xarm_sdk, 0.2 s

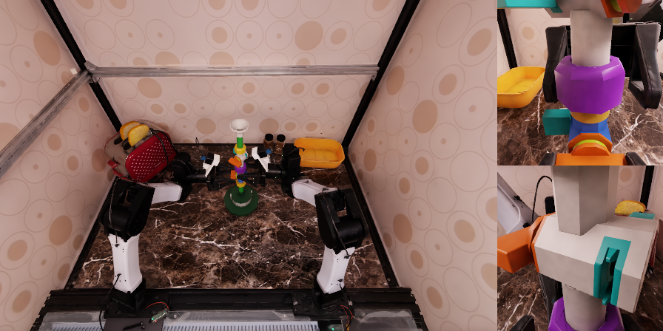R 392 -37 229, 9 99 -4, 100 -9 -3, 58. L 398 3 187, 2 -100 -1, -100 -2 1, 46. Camera -131 -52 878, 64 -1 -77, -1 -100 1
right.set_servo_cartesian([392.3, -36.6, 229.1, -141.5, -87.1, 46.2])
right.set_gripper_position(557)
left.set_servo_cartesian([398.0, 2.9, 187.2, 142.7, -89.5, -51.5])
left.set_gripper_position(436)

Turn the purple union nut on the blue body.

right.set_servo_cartesian([398.7, -34.8, 235.9, -169.1, -87.9, 72.7])
right.set_gripper_position(569)
left.set_servo_cartesian([398.1, 2.8, 187.4, 147.7, -89.5, -56.6])
left.set_gripper_position(326)
